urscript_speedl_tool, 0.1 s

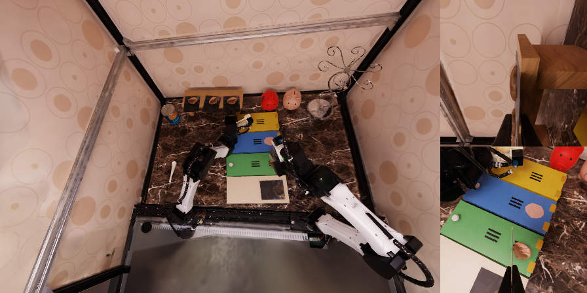R 142 735 242, -26 77 59, 91 0 41, 2. L -54 840 562, -1 0 100, 1 100 0, 12. Camera 962, -13 92 38, 99 14 0

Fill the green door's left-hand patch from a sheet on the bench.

speedl(in_tool([0.000, 0.000, 0.000, 0.00, 0.00, 0.00]), a=5) # right
rq_move(255) # right
speedl(in_tool([0.003, 0.003, -0.001, -0.02, -0.03, 0.01]), a=5) # left
rq_move(248) # left
